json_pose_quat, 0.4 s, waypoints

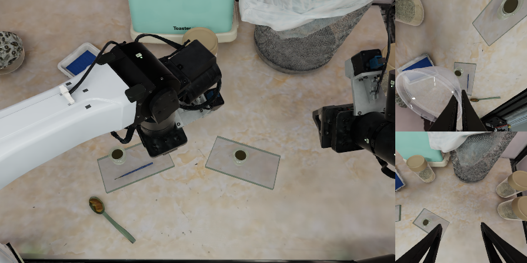R 282 -255 190, 69 13 -72, 18 -98 0, 71. L 260 61 136, 22 4 -97, -87 -44 -22, 5. Camera -2 1 695, 43 -2 -90, 2 -100 3
{"right": {"position": [0.282, -0.255, 0.190], "rotation": [0.035, -0.922, -0.082, -0.376], "gripper": 0.071}, "left": {"position": [0.260, 0.061, 0.136], "rotation": [0.077, -0.845, 0.522, -0.083], "gripper": 0.005}}

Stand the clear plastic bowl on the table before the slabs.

{"right": {"gripper": 0.072}, "left": {"position": [0.136, -0.008, 0.131], "rotation": [0.078, -0.861, 0.494, -0.090], "gripper": 0.000}}
